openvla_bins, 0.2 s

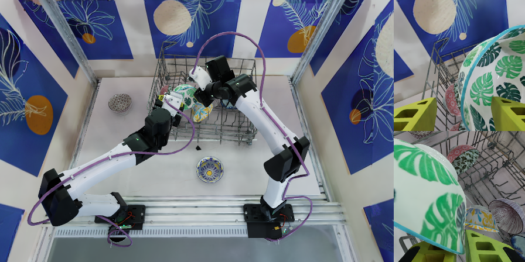R 6 -143 840, -49 -5 87, 63 -71 31, 5. L -95 -114 799, 13 -76 64, 94 31 17, 45. Camera 960, -1 -51 -86

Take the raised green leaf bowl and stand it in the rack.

127 125 129 130 127 127 0 127 130 128 127 126 129 127
